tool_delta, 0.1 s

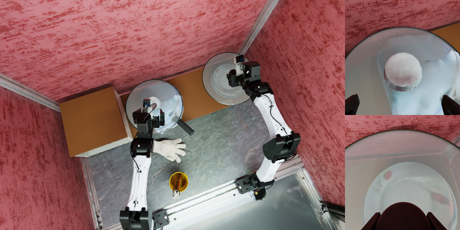R 320 864 456, -16 72 67, 97 -1 25, 48. L -117 836 245, 2 60 80, 100 0 -2, 97. Camera 1064, -1 97 26, 100 1 0

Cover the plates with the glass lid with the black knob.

R506512516497498505455 L500500500500500500501
